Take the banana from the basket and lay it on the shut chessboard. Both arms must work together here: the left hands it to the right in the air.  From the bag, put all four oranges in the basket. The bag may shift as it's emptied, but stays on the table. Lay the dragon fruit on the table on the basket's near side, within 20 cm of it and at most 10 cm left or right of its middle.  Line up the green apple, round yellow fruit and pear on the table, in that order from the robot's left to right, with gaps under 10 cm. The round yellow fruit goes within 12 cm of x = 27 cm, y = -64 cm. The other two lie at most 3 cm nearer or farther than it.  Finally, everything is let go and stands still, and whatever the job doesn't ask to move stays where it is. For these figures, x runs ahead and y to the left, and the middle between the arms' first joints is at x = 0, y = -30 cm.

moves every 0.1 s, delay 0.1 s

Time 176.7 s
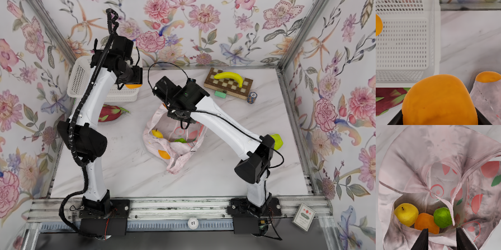C563 R492676358499592540597510478030 L438679403498588548600502501067

R458519501492483503500 L486502545511502497500
R467514499493486503500 L491497536511503497500
R477520499493490502500 L492498536511503497500
R487526498492494500500 L491499536511503497500
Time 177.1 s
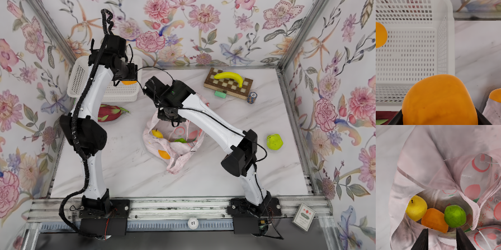C563 R482684359495595531599508491030 L430686413498586551600501502067

R491534499491496499500 L488505541511503498500
R492532501493497499500 L491504535510502498500
R490537501492498502520 L491506534510502498500
R489536504493499506520 L491505534511503498500
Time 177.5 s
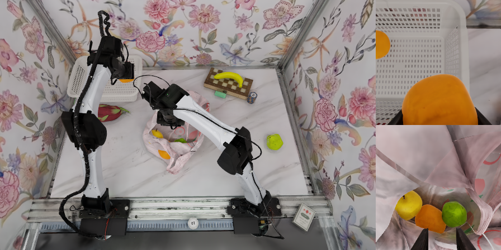C563 R481694357499598522600502494039 L424693421497585553600502503067

R489540506493500509510 L489509537511503498500
R488529508495500509500 L491508532509502498500
R484525508496501513500 L492511529508502498500
R481523509497501516500 L494507528509502498500
